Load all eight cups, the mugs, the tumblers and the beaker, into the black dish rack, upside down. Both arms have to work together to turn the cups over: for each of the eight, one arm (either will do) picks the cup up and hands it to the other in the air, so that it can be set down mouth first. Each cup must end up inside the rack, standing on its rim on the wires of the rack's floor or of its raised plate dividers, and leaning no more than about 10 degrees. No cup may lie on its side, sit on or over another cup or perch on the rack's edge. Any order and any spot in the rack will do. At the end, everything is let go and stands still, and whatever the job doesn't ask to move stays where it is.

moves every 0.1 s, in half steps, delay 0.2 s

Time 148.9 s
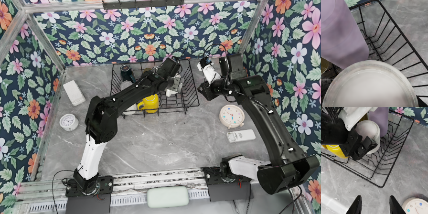C558 R542648365465574557585500552037 L513675398529570565592500460086

L491542502493500504490
L491542502493500504490
L491542502493500504490
L491544502492500506490
L492540500493500504490
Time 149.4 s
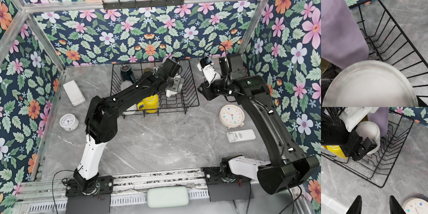C558 R542648365465574557585500552037 L513675398529571565591500460086

L496536501495502505490
L499532498495502505490
L502522499
L502514499
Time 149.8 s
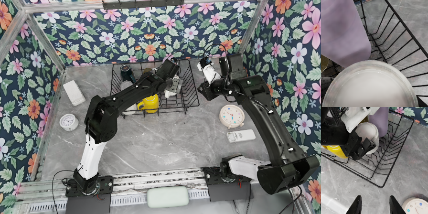C558 R542648365465574557585500552037 L511678398528572564592500460086

L502508499
hold
hold
hold
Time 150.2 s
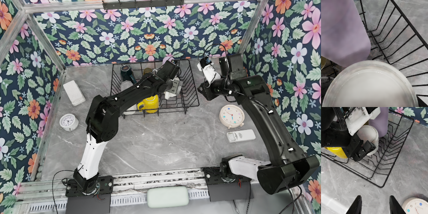C558 R542648365465574557585500552037 L511680398527573563591501459086

R500500500500500500540 L500500500500500500514
R500500500500500500540 L500500500500500500511
R500500500500500500540 L498496493500500500510
R500500500500500500520 L490498483495500505500
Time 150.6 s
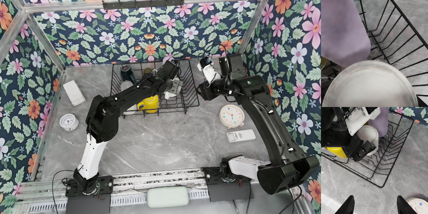C558 R542648365465574557585500552066 L512680398528572563591501459090

R500500500500500500510 L480490467492498506500
L469478454492498508500
L458458434491498510500
L454442419489500509500
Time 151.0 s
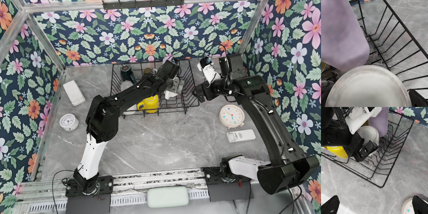C558 R542648365465574557585500552095 L512679399529571564591500459095

L439432414489502509500
L420434415487502511500
L383450428484504512500
L359460439482506514500
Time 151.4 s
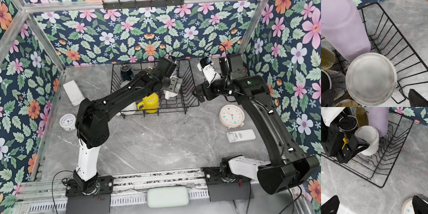C558 R542648365465574557585500552095 L508666391530570565591500458095

L330472446480504513500
L325478444480504513500
L332488424480508513500
L343492408480510511500
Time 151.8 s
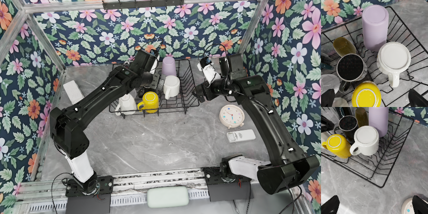C558 R542648365465574557585500552095 L487653386529570565591500459095

L350502391481512509500
L357508381481512507500
L372516372482510505500
L387522370484508504500
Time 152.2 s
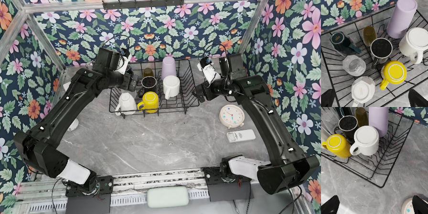C558 R542648365465574557585500552095 L459645377527570566592502461095

L418530392485506502500
L443534413485504502500
L478538446481506501500
L496544463479506500500
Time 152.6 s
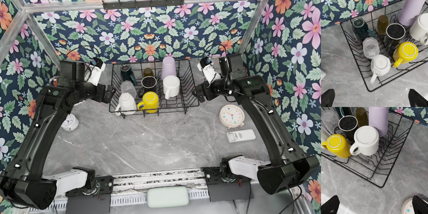C558 R542648365465574557585500552095 L440642362525568569593505463095

L504544472479506500500
L503544474480504498500
L501542473480504498500
L501540473480502498500
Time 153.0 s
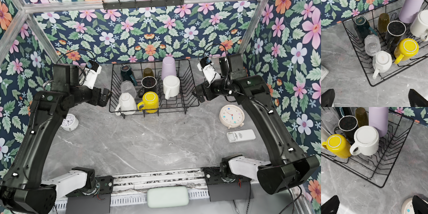C558 R542648365465574557585500552095 L438642360525568569592505462095

L500532477484502500500
L500522484487502501500
L501514490492500500500
L499506496
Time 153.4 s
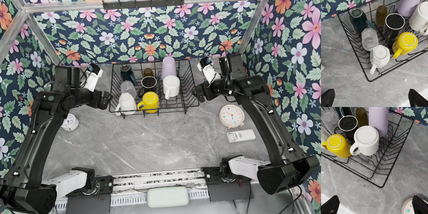C558 R542648365465574557585500552095 L438645357526572564592502460095

hold
hold
hold
hold
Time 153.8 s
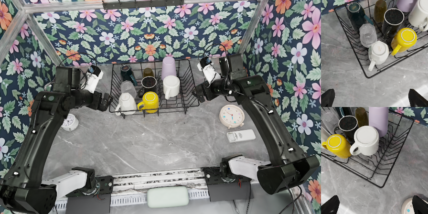C558 R542648365465574557585500552095 L438647356526574562592501460095

hold
hold
hold
hold
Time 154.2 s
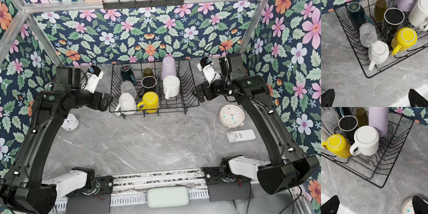C558 R542648365465574557585500552095 L438647356526574562592501460095

hold
hold
hold
hold
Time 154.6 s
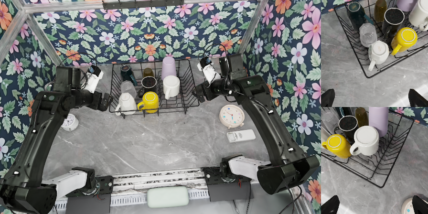C558 R542648365465574557585500552095 L438647356526574562592501460095

hold
hold
hold
hold
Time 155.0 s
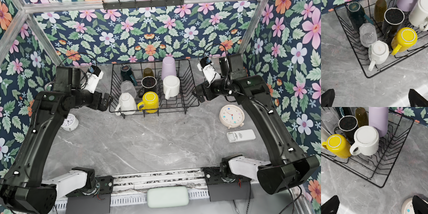C558 R542648365465574557585500552095 L438647356526574562592501460095

done
